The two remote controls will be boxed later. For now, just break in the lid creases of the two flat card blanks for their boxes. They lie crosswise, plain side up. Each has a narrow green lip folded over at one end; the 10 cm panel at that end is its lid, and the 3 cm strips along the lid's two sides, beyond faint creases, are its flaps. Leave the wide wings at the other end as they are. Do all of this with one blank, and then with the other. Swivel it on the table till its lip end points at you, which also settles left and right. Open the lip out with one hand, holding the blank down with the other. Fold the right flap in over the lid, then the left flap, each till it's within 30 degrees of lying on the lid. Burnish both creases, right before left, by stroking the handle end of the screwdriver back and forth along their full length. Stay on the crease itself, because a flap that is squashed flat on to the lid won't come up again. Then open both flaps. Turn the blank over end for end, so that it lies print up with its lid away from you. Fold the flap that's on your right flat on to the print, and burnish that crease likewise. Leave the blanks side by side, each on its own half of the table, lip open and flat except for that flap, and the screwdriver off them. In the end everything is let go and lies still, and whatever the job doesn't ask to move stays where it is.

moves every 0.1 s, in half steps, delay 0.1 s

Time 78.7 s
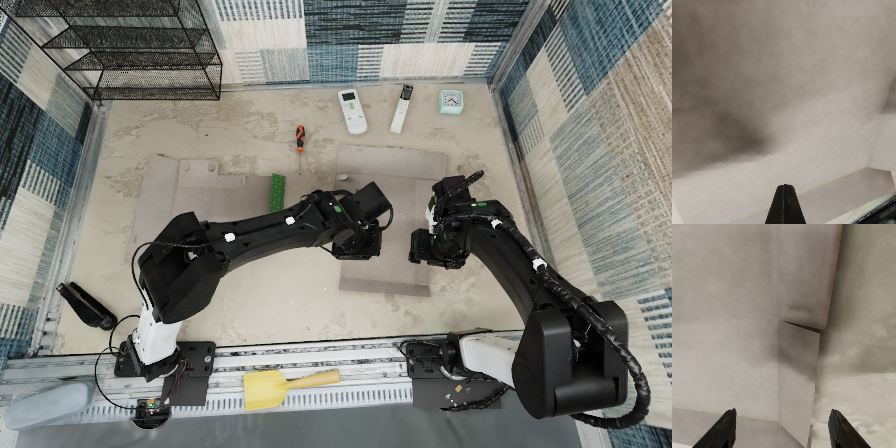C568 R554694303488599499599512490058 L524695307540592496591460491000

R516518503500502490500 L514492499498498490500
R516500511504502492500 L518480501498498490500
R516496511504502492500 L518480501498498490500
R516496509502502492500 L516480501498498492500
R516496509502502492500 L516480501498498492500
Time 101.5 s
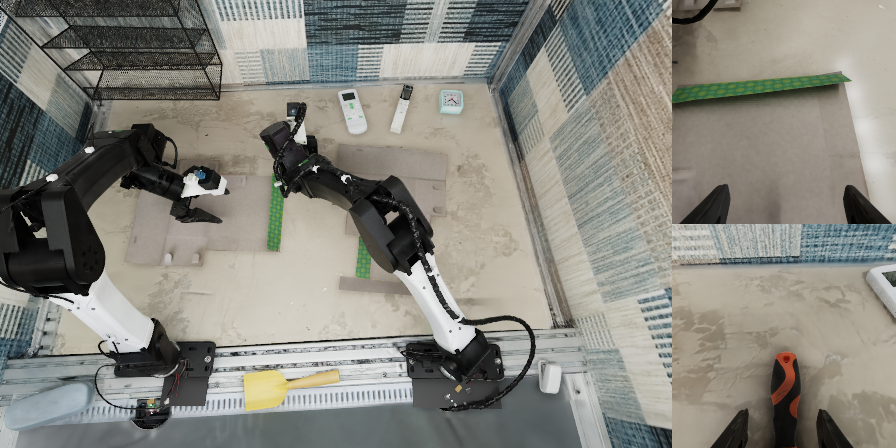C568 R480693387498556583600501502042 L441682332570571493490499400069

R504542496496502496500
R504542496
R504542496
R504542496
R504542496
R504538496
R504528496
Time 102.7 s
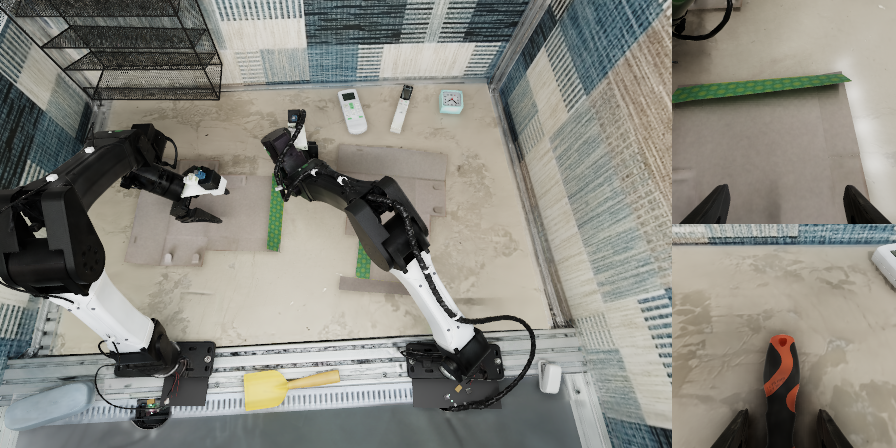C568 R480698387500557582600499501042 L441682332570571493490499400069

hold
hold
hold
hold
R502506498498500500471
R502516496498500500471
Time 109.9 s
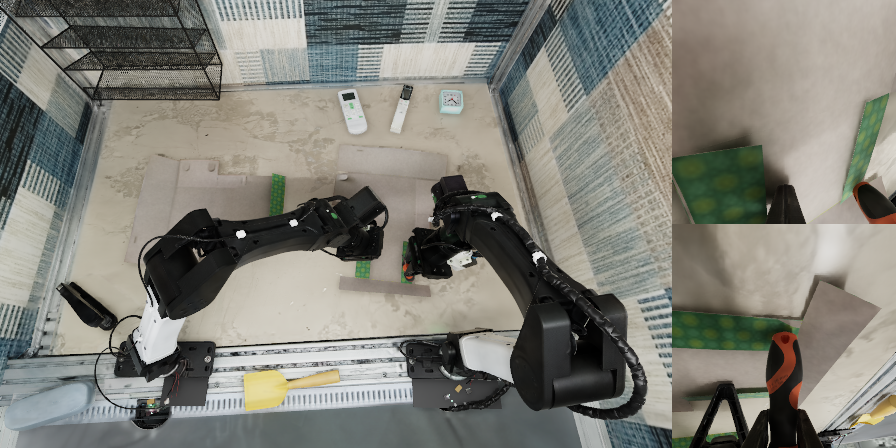C568 R542685295462591485510488401017 L529699309551586495586449492000

R503500486502502498490 L400618451482496551500
R507490516504504498490 L400618451482496551500
R513510527502504496490 L400618451482496551500
R515530527504504496490 L400618451482496551500
R516526545512502495490 L400618451482496551500
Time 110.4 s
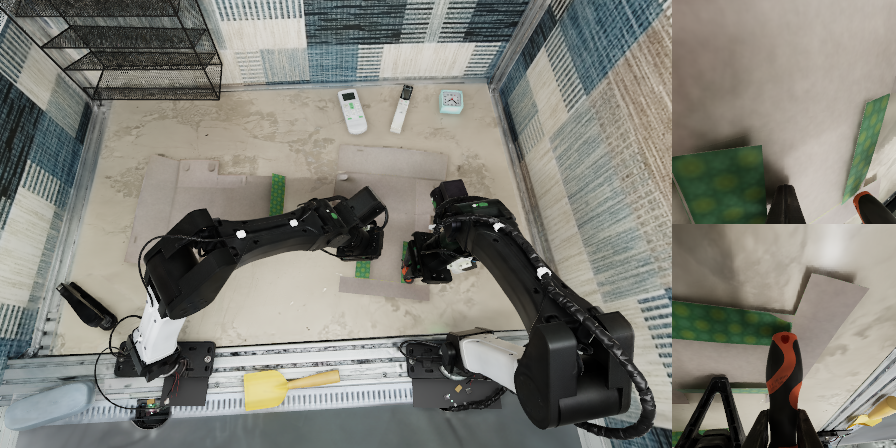C568 R542686295462591486509489401017 L529699309551586495585449492000

R517514569520498495490 L400618451482496551500
R520510585518498495490 L400618451482496551500
R521510603520498495490 L400618451482496551500
R523512609520498493490 L400618451480496551500
R525512605516496493490 L400618451480496551500
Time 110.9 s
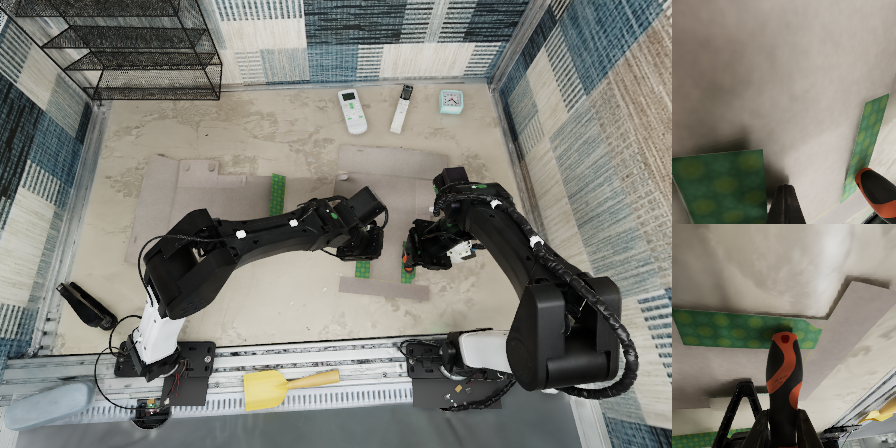C568 R543685306461591485508487401017 L529699309551586495585449492000

R526512597512498495490 L400618451480496551500
R526512589508500494490 L400618451480496551500
R521510563502500494490 L400618451482496551500
R518508543498500496490 L400618451482496551500
R510498508500498496490 L400618451482496551500
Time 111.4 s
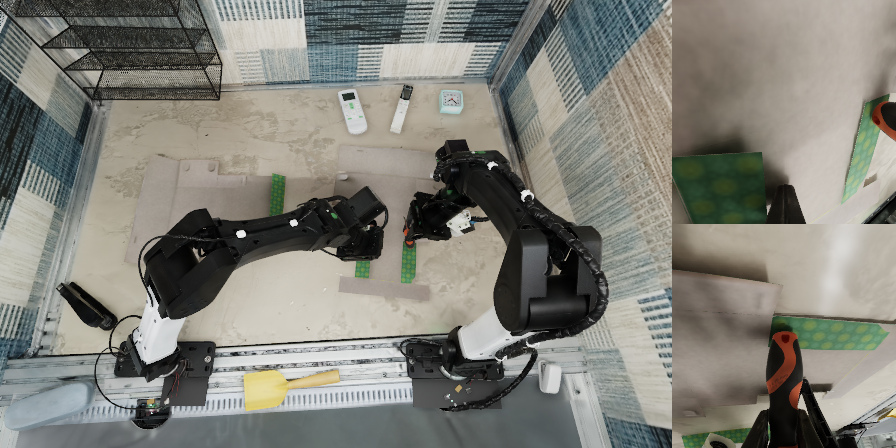C568 R544686318460590484508486401017 L529699309551586495585449492000

R505488484504496494490 L400618451480496551500
R507498472504496494490 L400618451480496551500
R513508469502498492490 L400618451482496551500
R510516446492500492490 L400618451482496551500
R507518432484500491490 L400618451482496551500
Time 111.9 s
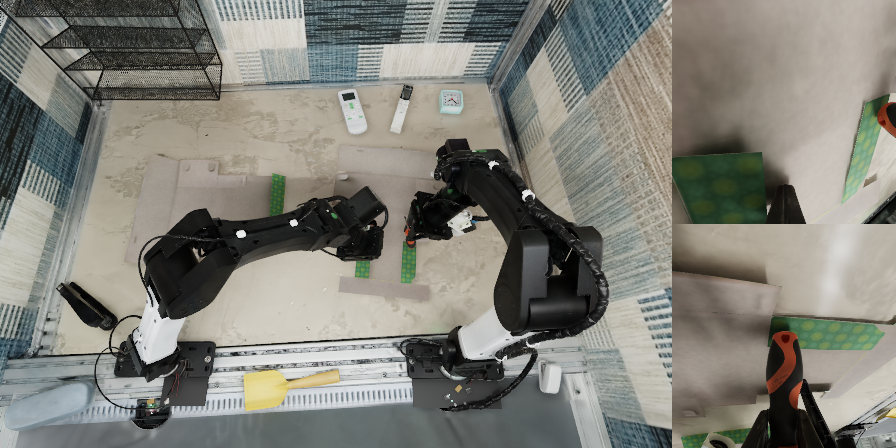C568 R545686316461591484508486401017 L529699309551586495585449492000

R504514418488500493490 L400618451482496551500
R500514406488502493490 L400618451480496551500
R501516396488504493490 L400618451482496551500
R501516394488504493490 L400618451482496551500
R500516402490504494490 L400618451482496551500
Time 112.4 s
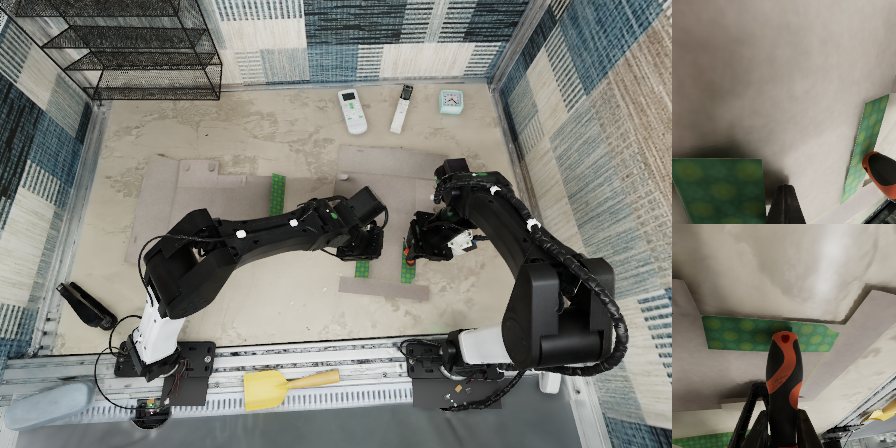C568 R543685302461591483509486401017 L529699309551586495585449492000

R500516408492504494490 L400618451482496551500
R499514428496502494490 L400618451482496551500
R500512446500500496490 L400618451482496551500
R507500488504502496490 L400618451482496551500
R511490519504504496490 L400618451482496551500
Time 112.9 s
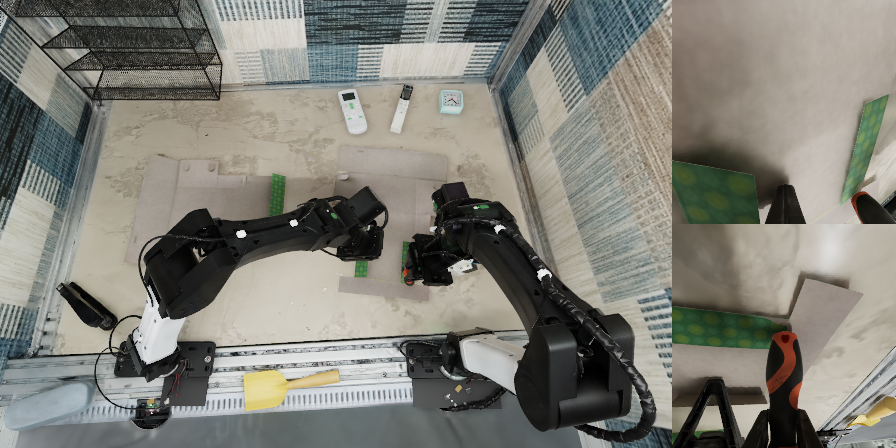C568 R542685293461591487510490401017 L529699309551586495585448492000

R515510527504504496490 L400618451482496551500
R517530531506502494490 L400618451482496551500
R520528547512500493490 L400618451482496551500
R519516567520498493490 L400618451482496551500
R520510583518498493490 L398618451482496553500
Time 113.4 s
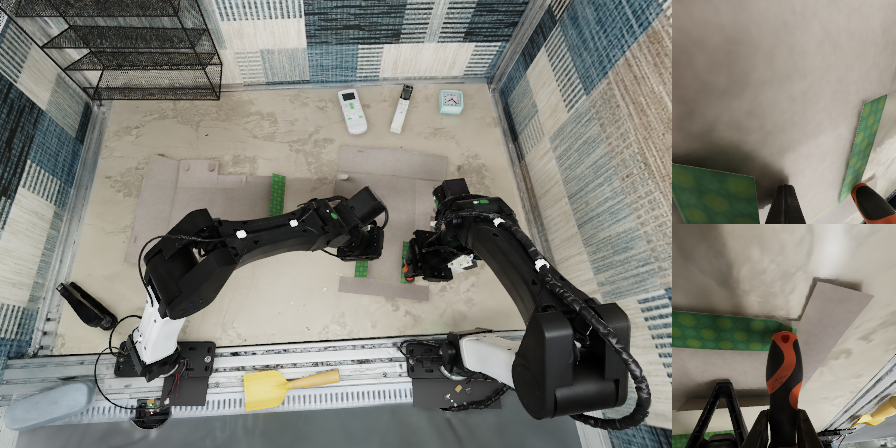C568 R542686297461591485509487401017 L529699309551586495585448492000

R524510599520498495490 L398618451480496553500
R525512607518498495490 L398618451480496551500
R525512601514498495490 L398618451480496551500
R524510595510498494490 L398616451480496551500
R524510587508498494490 L400616451480496551500
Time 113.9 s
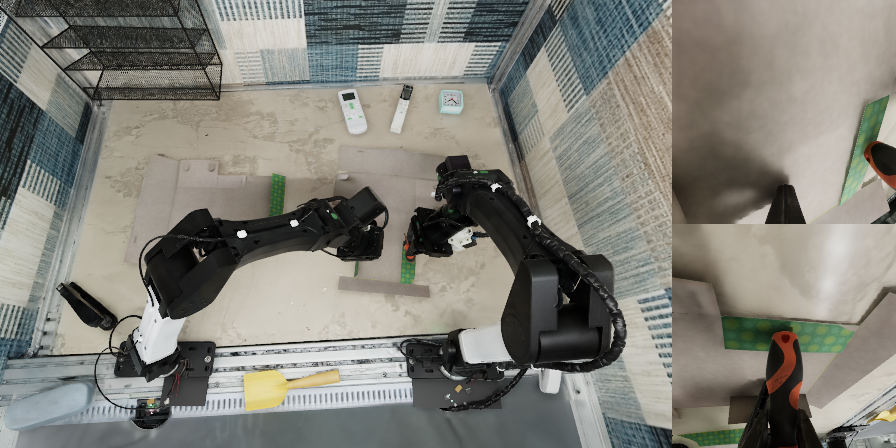C568 R544686313460591485508488401017 L529699309551586495585449492000

R521508563502500494490 L400616451480496551500
R518506541498502496490 L400616451480496551500
R510496498496498496490 L418600458484498543500
R504486466494496496490 L436582463486498533500
R503462470500496494490 L481518481496500510500
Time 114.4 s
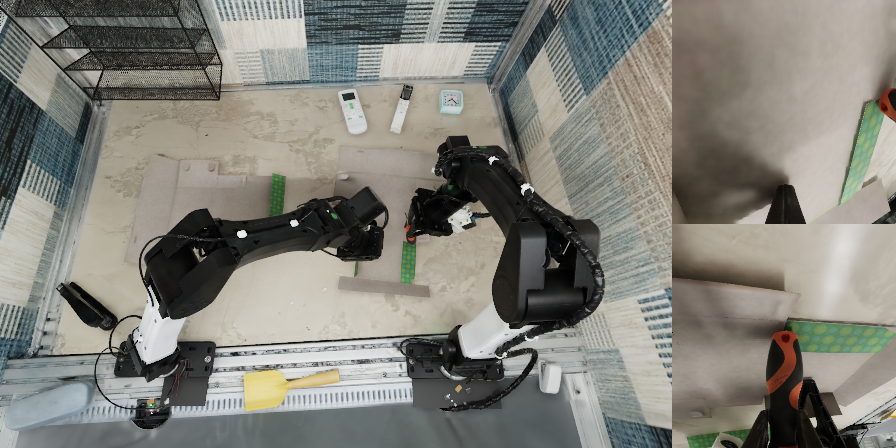C568 R545685319461590484508486401017 L529699309551586495585449492000

R507440484508498494490 L526452497503504484500
R508456496508500496490 L504446490500502496500
R510480504506500496490 L485438485498500506500
R510500498 L482422489502506504500
R510504496 L484408493508514498500
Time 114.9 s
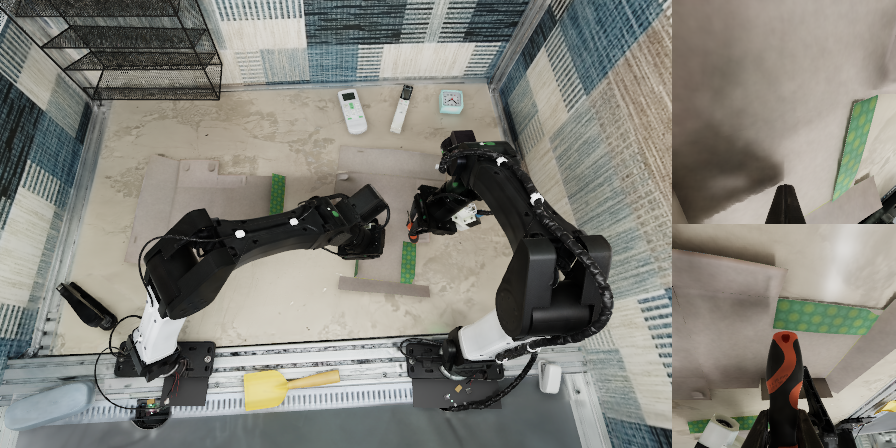C568 R545679318461591486508489401017 L529694309550586494586450491000

R510504494 L489418520522528491514
R510504494 L486436541533540487509
R508504494 L485464529520528493506
R506504494 L486480509504510498500
R504502494 L495482488
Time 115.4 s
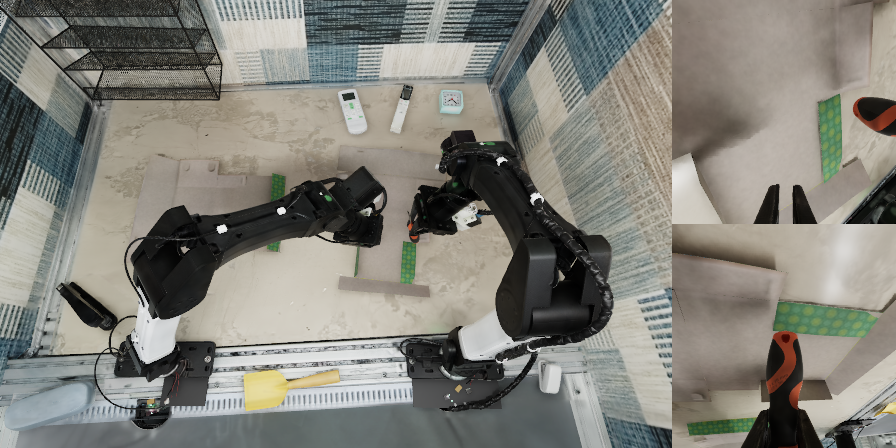C568 R545679318462591486509489401017 L527688316552585498582449475009

R502502496 L499484480
L501482482
L501482482
L501482482
L501482484
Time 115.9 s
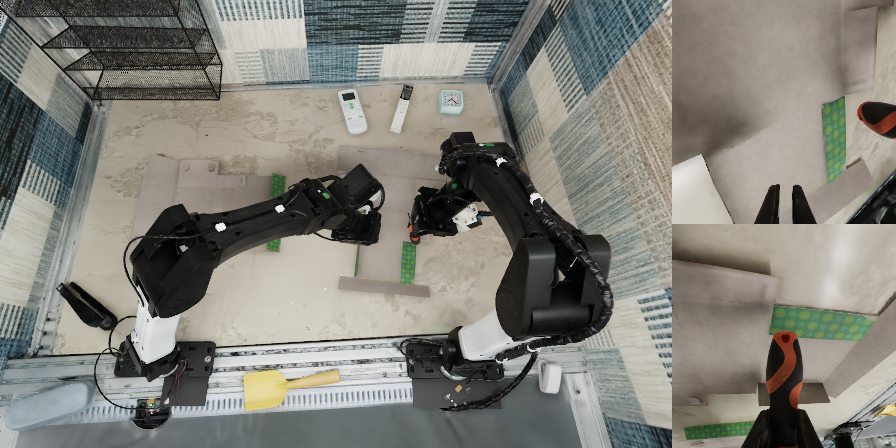C568 R546680317463592485509488401017 L527689315552585497582449475009

L501482486
L500482490
L500482496
L500484498
L500492500
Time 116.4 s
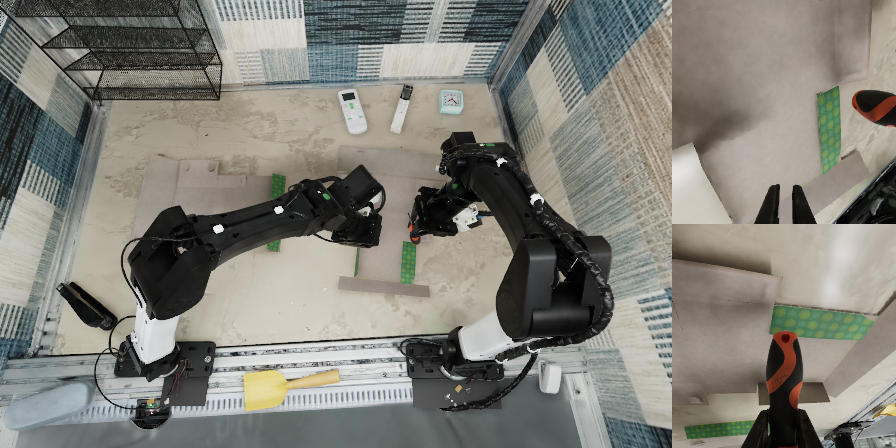C568 R546680317463592486509488401017 L527686313553585496581448474009

hold
L498506500
L500506500
L500506500
L500506500
L500506500
L498506500
L498506500
L500506500
L500506500
L492508536524534493511
L487512571549568486511
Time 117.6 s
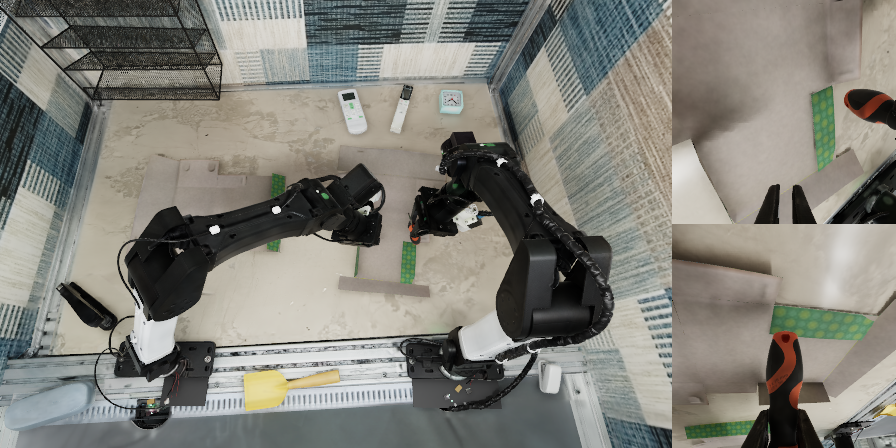C568 R546680317463592486509488401017 L527685313553585496581448472013

L480512597563586481519
L477516613567590479513
R498496504502500500490 L479518605567592479518
R494494508504500500490 L486514593567594479512
R477492511 L484514579569606475518
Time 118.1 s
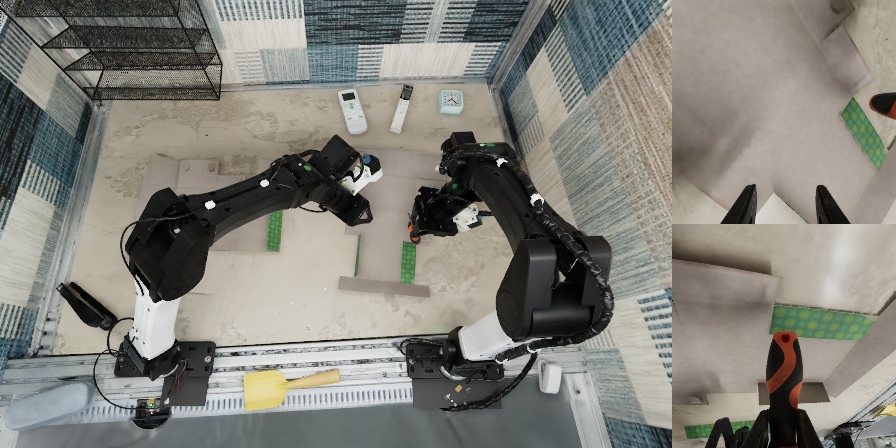C568 R546680317463592486509488401017 L521687333560580498550460423042

R463490516506504500490 L481514571571614475512
R423488517506500502490 L477516571565604477517
R391486517506494502490 L477518573557588481511
R367480522510488504490 L483530567543564484512
R359478528514484507490 L489540564533544487506
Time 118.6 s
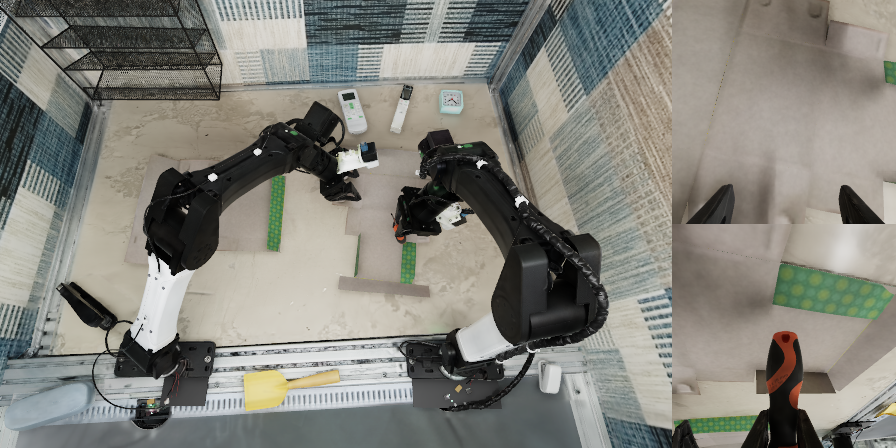C568 R529677318464592487517493402017 L517687353569573495496497400068

R379498527512486507490 L493552530512524493500
R399516521508488506490 L496556504500510498500
R440532507502494504490 L500536492494504498500
R466536496498496502490 L502522494496502498500
R484522499 L504514496
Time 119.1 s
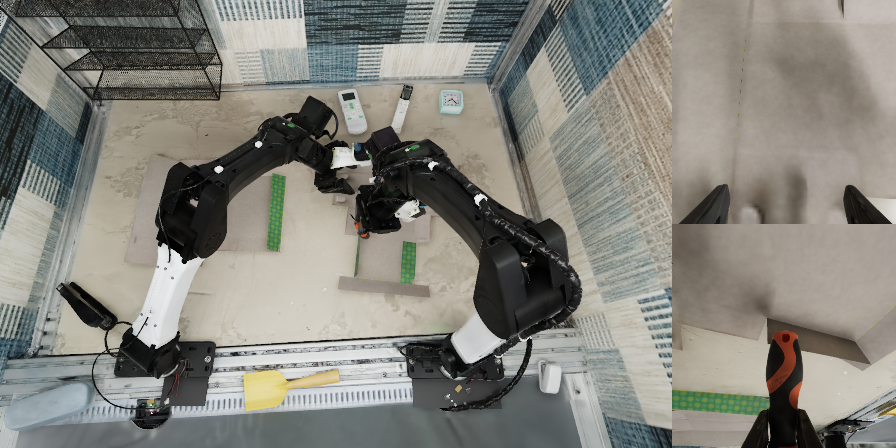C568 R516680318463592487525496403017 L515691355569573494491500400070

R490512502496502500490 L504514496
R490506506 L504514496
R490506506 L504514496
R490506506 L504514496
R488506505 L502514496
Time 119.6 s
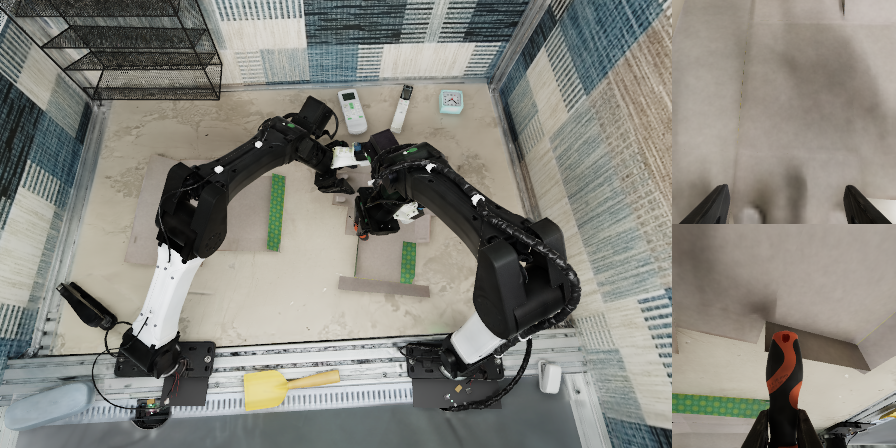C568 R516680318463592487524496403017 L516691356569572494491501400070

R490506506 L502514496
R490504506 L500516496
R490500506 L498516496
R490496504 L498510498
R492496502
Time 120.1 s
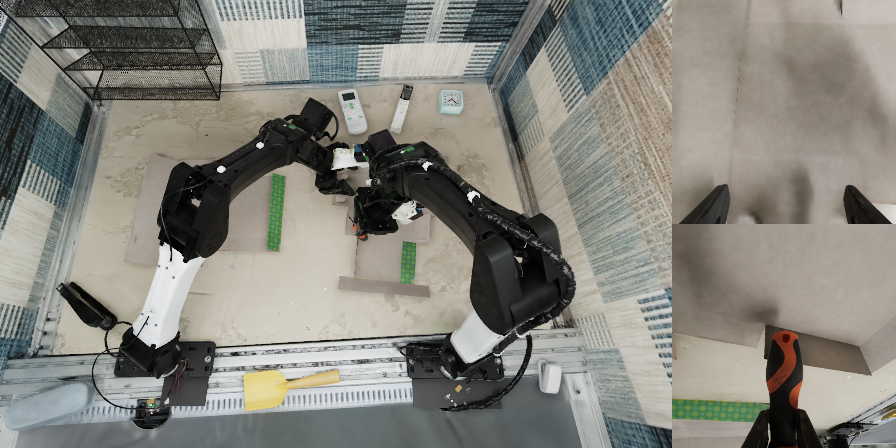C568 R515681318464592486524494403017 L516693355569572492491499400070

R496498502
hold
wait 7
R506474490500502500490 L502504500500502500500
R515448481502506500490 L504512498
R485438477506508502490 L510518500500504500500
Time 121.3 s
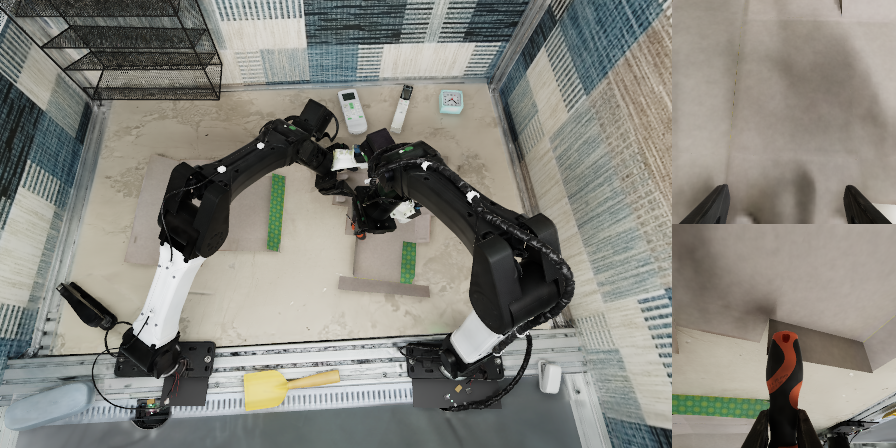C568 R515679318463592487523495403017 L516694355569572492490498400070

R455434474510510504490 L514522505500506498500
R431476469508504504490 L510524504
R429524469504500502490 L502520500502502498500
R463554476502498500490 L494532494498500502500
R495570478500494498490 L488548491496500506500
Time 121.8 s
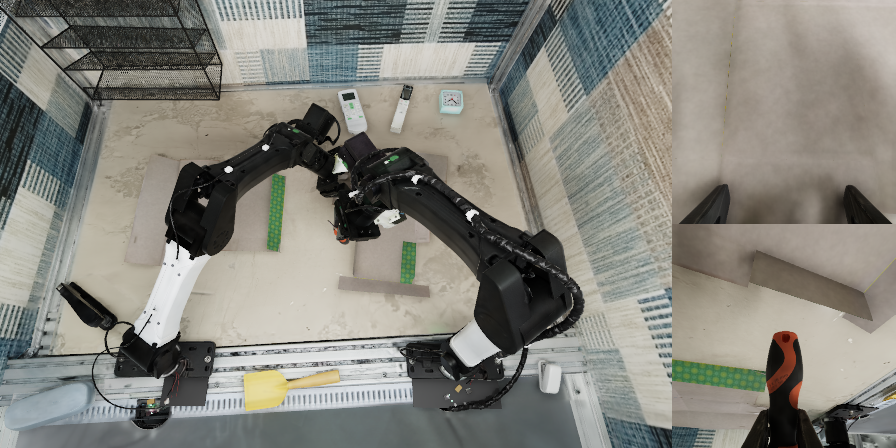C568 R503676312460591488526499403017 L517698355570571491488498401070

R541558486498494494490 L469576479487496519500
R566536491496494494490 L451606466480494533500
R573516515500496496490 L442622457476494539500
R575504533 L432638451474492547500
R561504535502496498490 L419658440470492555500
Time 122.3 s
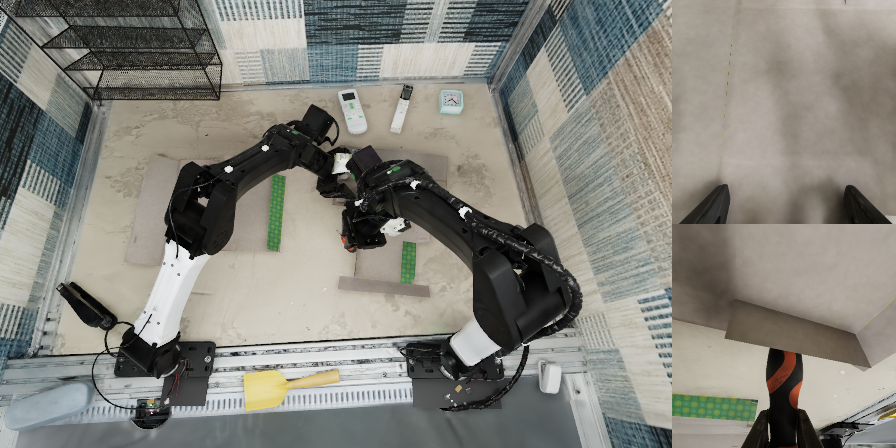C568 R512684314462591487525497403017 L517698355571570490488498401070

R551506534500498498490 L407680430465492563500
R533508527500500498490 L396700419461492568500
R523508521500502500490 L386720409457492574500
R502506504498500498490 L394704417459492568500
R488506495 L403684428465492564500
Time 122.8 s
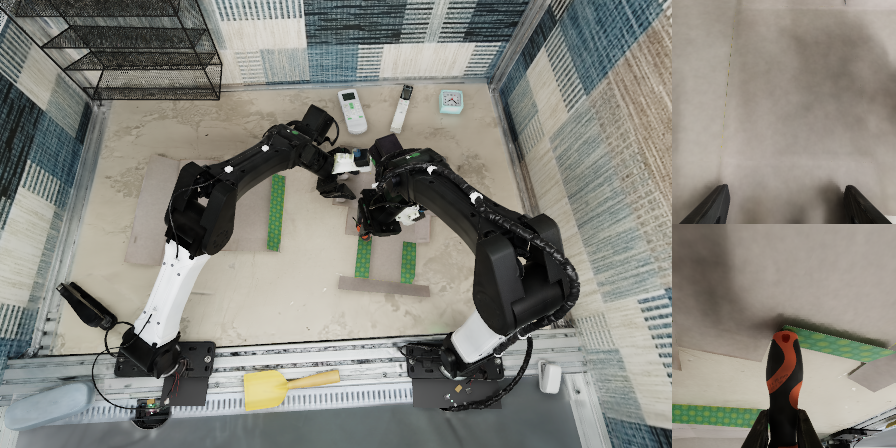C568 R517685319462592488523497403017 L517698355571570490488498401070

R484510489494498496490 L403684428465492564500
R485514485490498496490 L403686428465492564500
R496514460486500493490 L403686428463492564500
R507512432482504493490 L403686428463492564500
R506514412484504493490 L401688425463492564500
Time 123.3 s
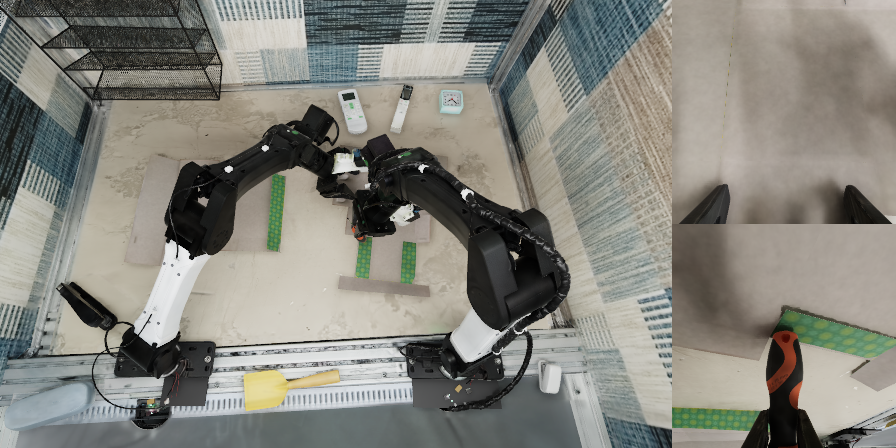C568 R515686318462592486524495403017 L517698355571570490488498401070

R504514400486506493490 L401688425463492564500
R503516394486506493490 L401688425463492564500
R505516394486506493490 L401688425463492564500
R507516398490504494490 L401688425463492564500
R506516402492504494490 L401688427463492564500
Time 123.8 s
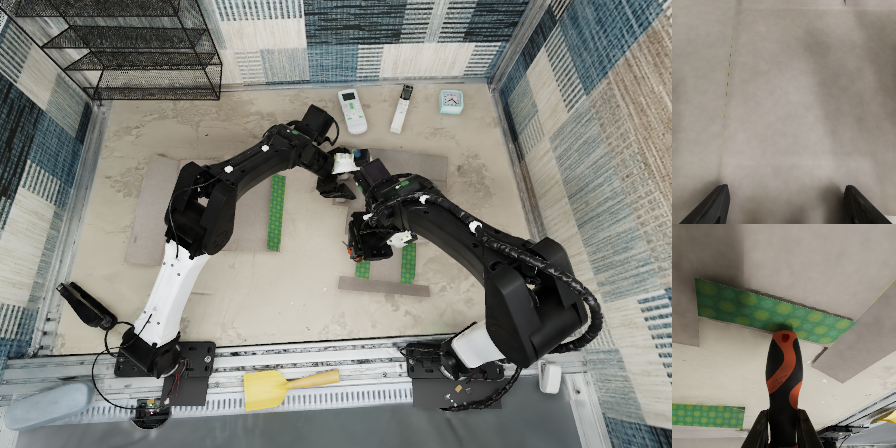C568 R512686303461591486524495403017 L517698355571570490488498401070

R508512420496500494490 L403686428463492564500
R511508438500498494490 L401688425463492564500
R513498487502500494490 L401688425463492564500
R511486523506504496490 L401688425463492564500
R514506535506504494490 L401688425463492564500
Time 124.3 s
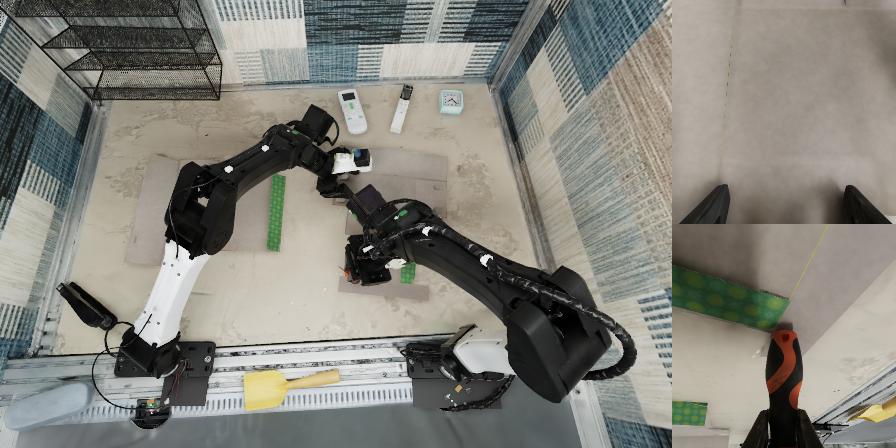C568 R511685294461591485526495404017 L517698355571570490488498401070

R521530533506502490490 L401688425463492564500
R522532539511498488490 L401688427463492564500
R520518555516496491490 L403686428463492564500
R523512573514494493490 L401688425463492564500
R526514587512494493490 L401688425463492564500
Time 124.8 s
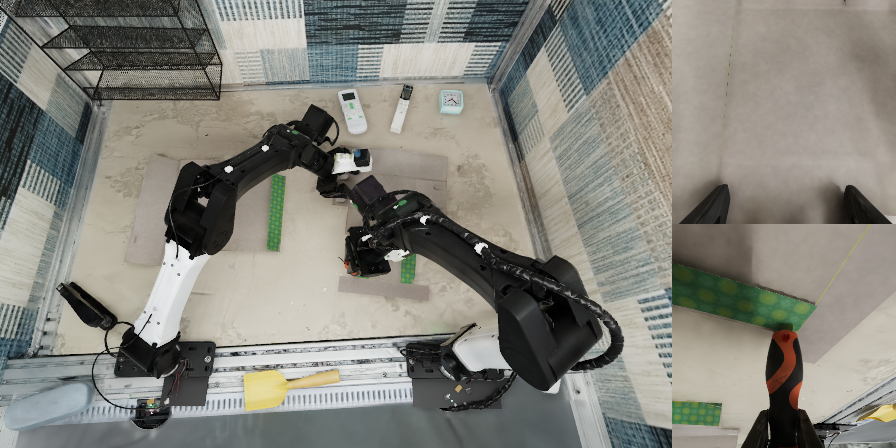C568 R511686303461591487525496403017 L517698355571570490488498401070

R530514589510494492490 L401688425463492564500
R534514582506494490490 L401688425463492564500
R535512574502496490490 L401688425463492564500
R535512568498498490490 L403688426463492564500
R532508547494500492490 L403688428463492564500
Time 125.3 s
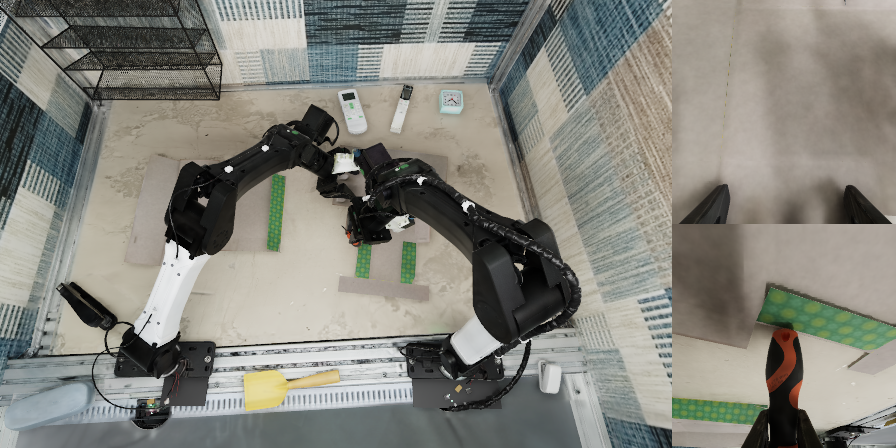C568 R512686318459591488524498403017 L517698355571570490488498401070

R529506529492502492490 L401688425463492564500
R520494497496500492490 L401688425463492564500
R511482476500498494490 L401688425463492564500
R510494464500498492490 L401688425463492564500
R510504460498498492490 L401688425463492564500
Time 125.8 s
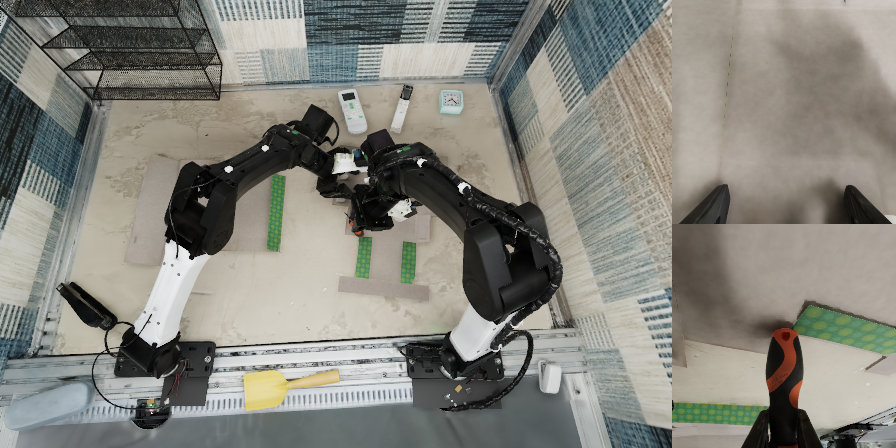C568 R513685321460591486524496403017 L517698355571570490488498401070

R515514441490500490490 L403688428463492564500
R517518429485504487490 L403686428463492564500
R514514419486504489490 L401688425463492564500
R510514408488506489490 L401688425463492564500
R510516400490506490490 L401688425463492564500
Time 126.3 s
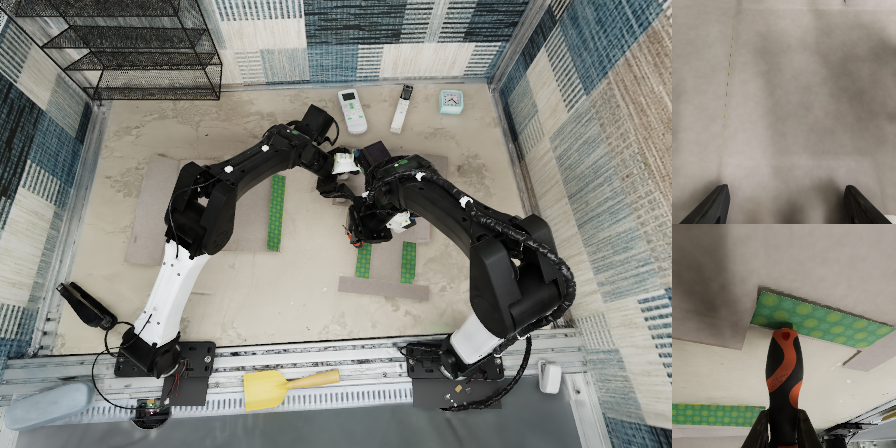C568 R512686312461591484524494403017 L517698355571570490488498401070

R511516398490506490490 L401688425463492564500
R510516404494506490490 L401688425463492564500
R510516412496504490490 L403688426463492564500
R511512430500502490490 L403686428463492564500
R514508449504498492490 L401688425463492564500
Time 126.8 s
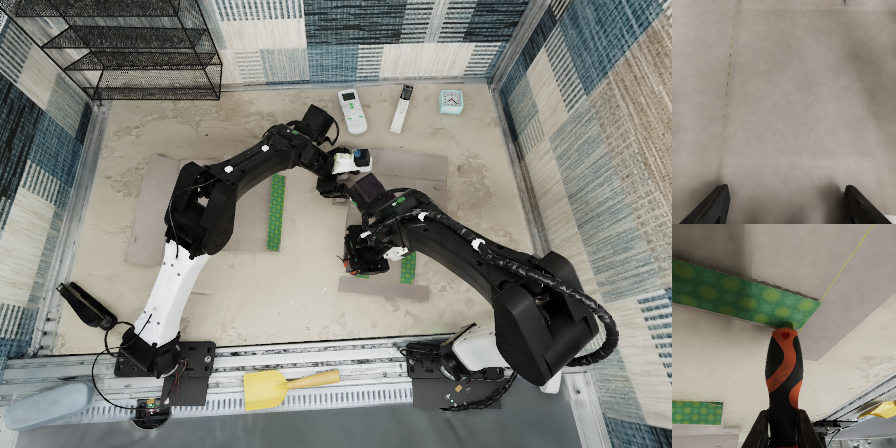C568 R510686296460590484525494404017 L517698355571570490488498401070

R514496493508502494490 L401688425463492564500
R513484529510504496490 L401688425463492564500
R516504539510504494490 L401688427463492564500
R522528535508502490490 L403688426463492564500
R524532541511498488490 L401688425463492564500
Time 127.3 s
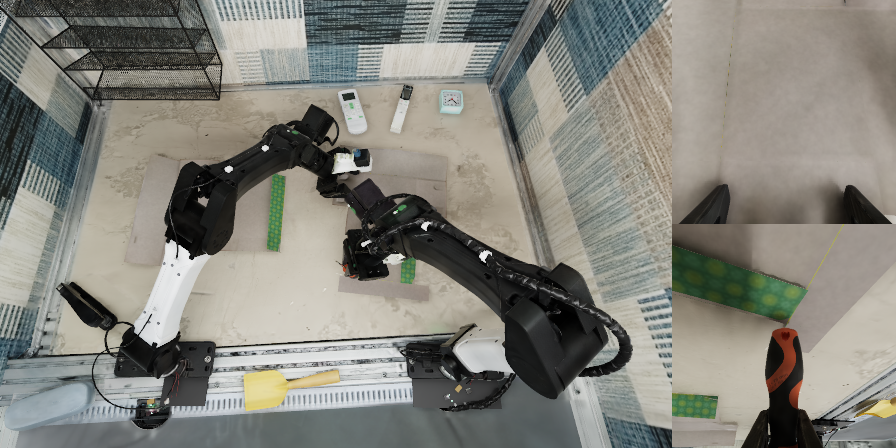C568 R510685297461591486524496403017 L517698355571570490488498401070

R522520555516496491490 L401688425463492564500
R523512571514494493490 L401688425463492564500
R526512585512494493490 L401688425463492564500
R530514589510494490490 L403688426463492564500
R534514582506494490490 L403688428463492564500
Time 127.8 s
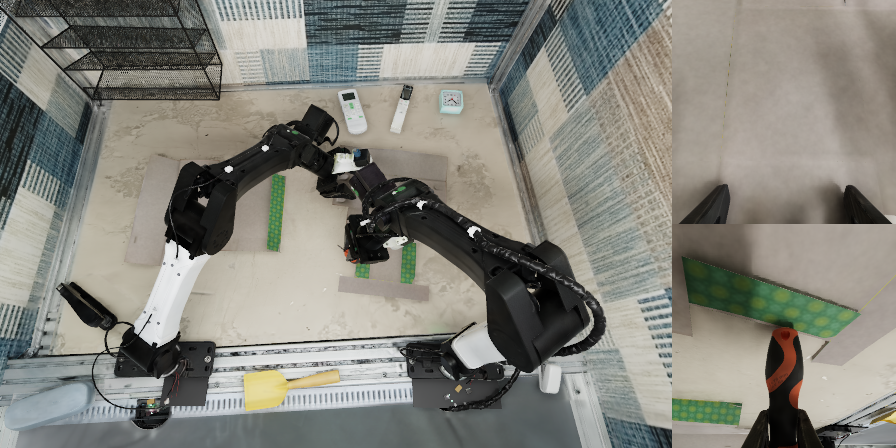C568 R511686309460591488525498403017 L517698355571570490488498401070

R535512572502496490490 L415670436467492559500
R535510568498498490490 L426652445472494551500
R532508547494500492490 L463586468485496527500
R529506529490502492490 L498520494498500504500
R523494489492498492490 L508480504506502496500
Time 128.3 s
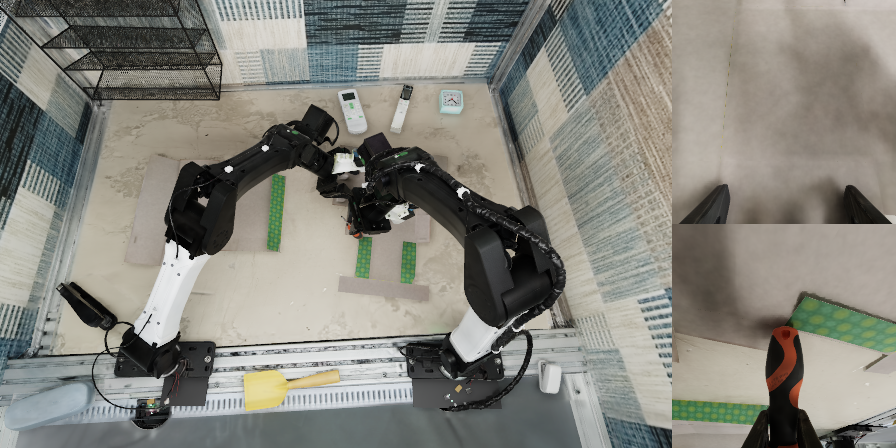C568 R513686322460591486523496403017 L517698355571570490488498401070

R518484459492496492490 L513444515512502491500
R516458457496494492490 L502440508510500494500
R514434467502494492490 L492434500510498496500
R521428489506496492490 L492416498512498495500
R528434511512496493490 L494396498514498493500
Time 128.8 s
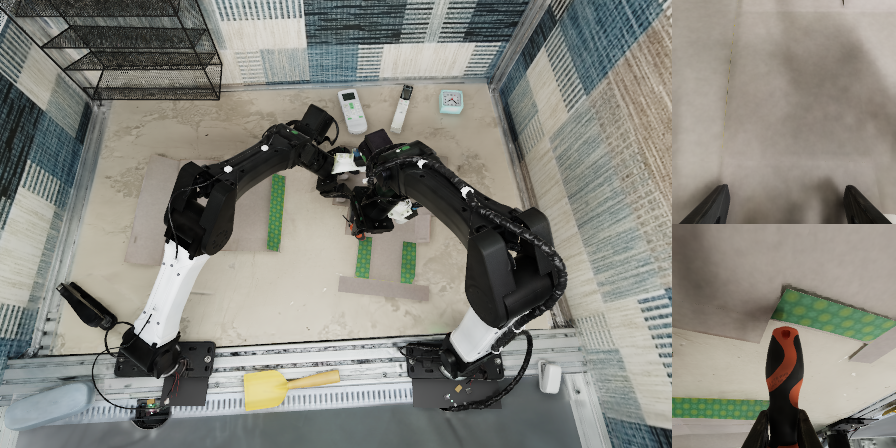C568 R513679319461591485525494403017 L516697354571570490488498401070

R526462507508498492490 L502410508514498493500
R520484497504498494490 L504440508510498494500
R518492493502498494490 L502466504506498498500
R516492495504498494490 L500472504
R516492495504498494490 L500472504
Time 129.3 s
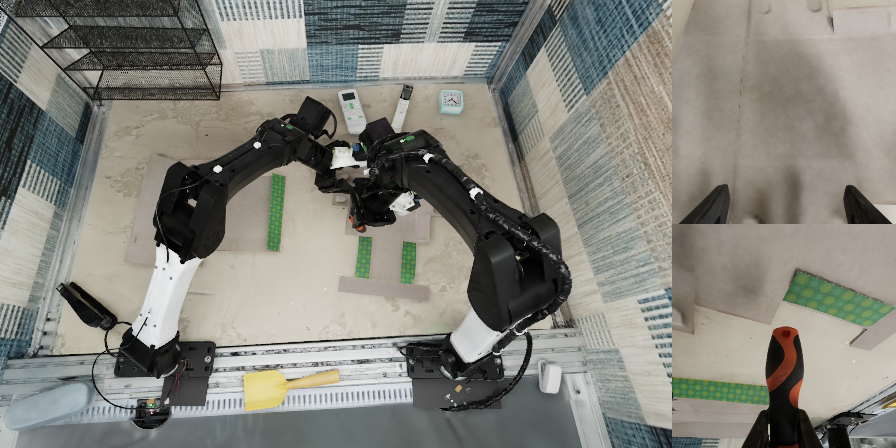C568 R513676321462592487526496403017 L517690355573568493488502401070

R516492497504498494490 L500472504
R518492497504500496490 L500472504
R516492497504500496490 L500472504
R514492497 L500472504
R512496495 L500474504
R510500494 L500476504
R506506494 L500482502
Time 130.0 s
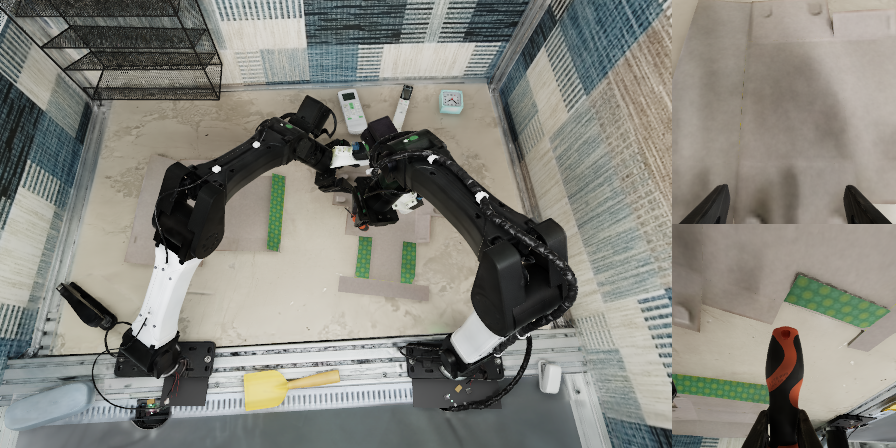C568 R515674321463592489526499403017 L517688355573568494488504401070

R502506496 L500492500
R500504498
L500508498
L500506498
L500506498
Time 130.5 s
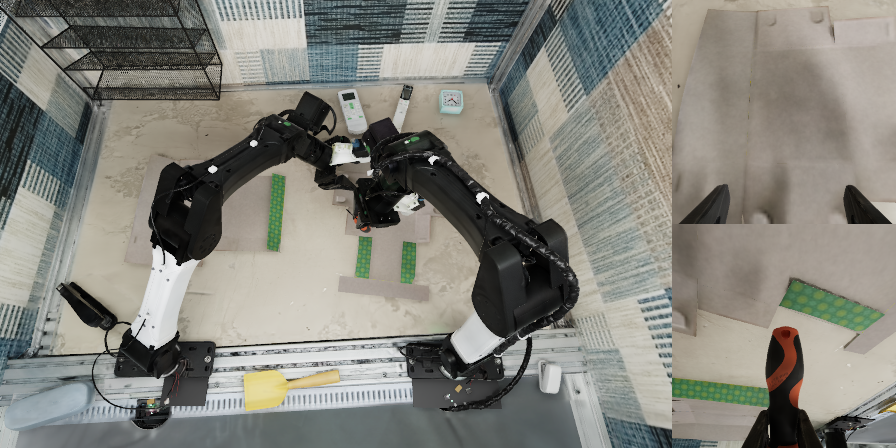C568 R515675320464593488526498403017 L517686355573568495489505401070

L500506500
L500506500
L500506500
L500504500
L500504500
L500504500
R554498542531468475490 L506478500500498498500
R610494585562438453490 L512452501500496496500
R643496613577424439490 L514460495486480497500
R651496623581422436490 L517470489474464499500
R638490626583424438490 L520480465454442502487
R628486630583426438490 L522488447438426503487
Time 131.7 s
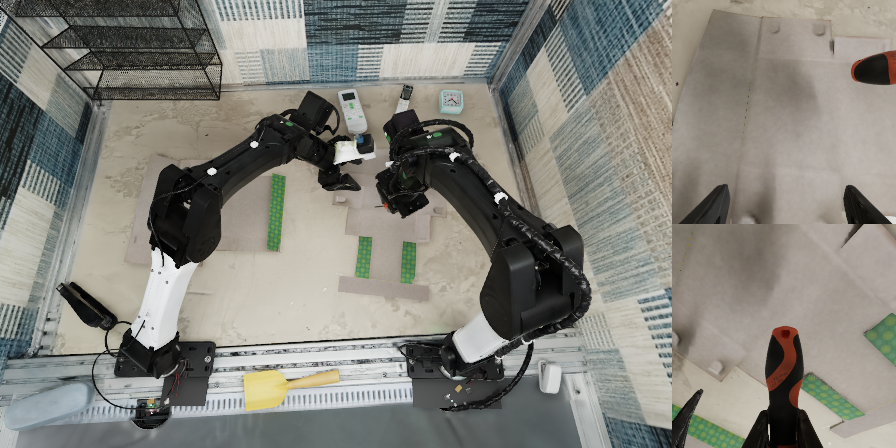C568 R541678335494598517564517425017 L519684350572569496506487401061

R622474636583430440490 L527488429428418505480
R616462639587432442490 L531484423426414505487
R608456631585438446490 L532484421426412505481
R601450625582442448490 L530486421426412505487
R591454618576444451490 L528490421426414505481
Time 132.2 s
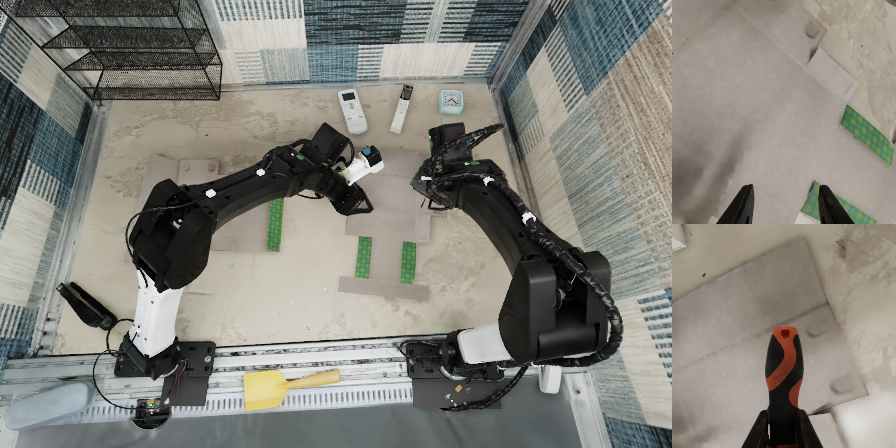C568 R565681349508585552591515460017 L524685329568573494551448432030

R583458614574446453490 L527492423426414505488
R579452608574448455490 L527492423432420507483
R575444605574450457490 L527492423436426505489
R572464593568460463490 L525494433450442504490
R570486581559470469490 L521500443462456502500
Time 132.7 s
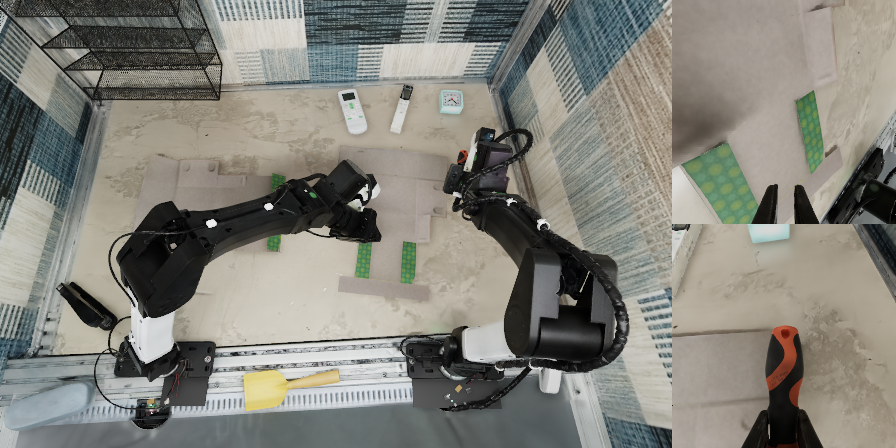C568 R584684359511566575599501485017 L529686310565576490574435483005

R542532552537484484490 L514510467478472501493
R517562531520496495490 L507518480490486502500
R497548520512498501490 L504508502500494498500
R489530518510498502490 L503496516506498496500
R493490528516498501490 L501496516506498496500
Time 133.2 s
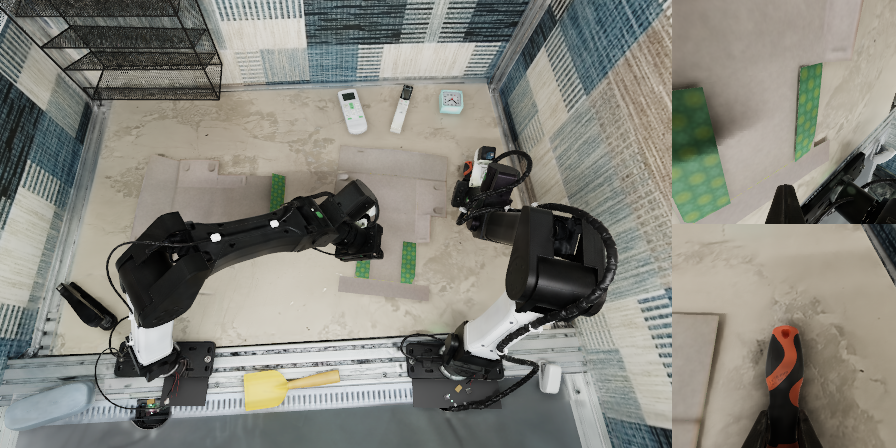C568 R589699359511565575599499487017 L530688306564576489576435494000

R493482528516498501490 L501496516506498496500
R493480528516498501490 L503498514506500496500
R493478530516498501490 L503496512506500496500
R493478530516498501490 L503496512506500496500
R493478530516498501490 L503496512506500496500
R493478530516498501490 L503498512506500496500
R493478530516498501490 L502498510
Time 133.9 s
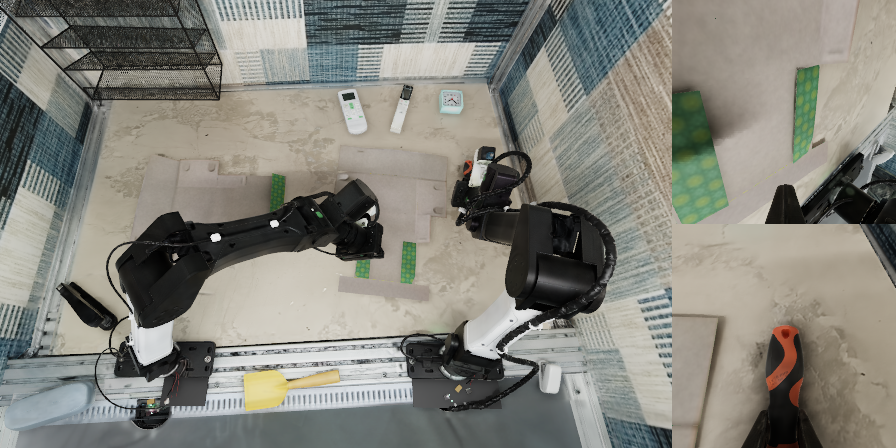C568 R588699360511565576599499487017 L531687306565575490575434493000

R493478528514498501490 L500500508
R497480524512498501490 L498502504
R499480520510498498490 L496502500
R501482516510500498490 L496504498
R501486512506500498490 L496504498
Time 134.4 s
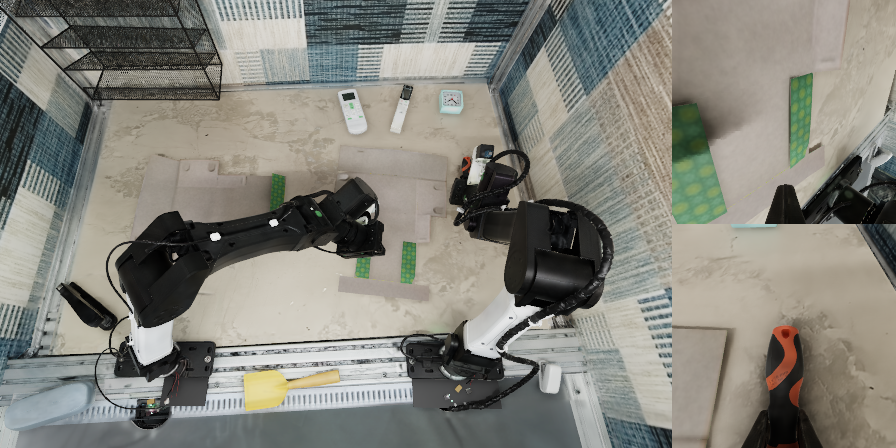C568 R588697362510561579599500488017 L531687307566575491574434492000

R502492506
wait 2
R500504496
R500504496
R500504496
R500504496
R500504496
R500504496
R500504496
R500504496
R500518494 L500522502
R498532490 L498546506500496500500
